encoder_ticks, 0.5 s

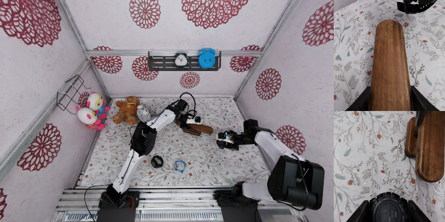R joints -16 83 52 -50 -37 -97, 278 -276 97, 28 55 -79, 96 -16 23, 53. L joints -36 144 124 -40 41 66, 407 -129 78, -7 -75 -66, -92 30 -25, 51. Camera -58 59 799, 64 -1 -77, -1 -100 0
1869,2997,2635,1480,1622,941,53,1635,3685,3463,1589,2509,2801,51

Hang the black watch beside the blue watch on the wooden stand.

1815,3070,2685,1526,1467,946,40,1641,3688,3438,1615,2551,2823,38
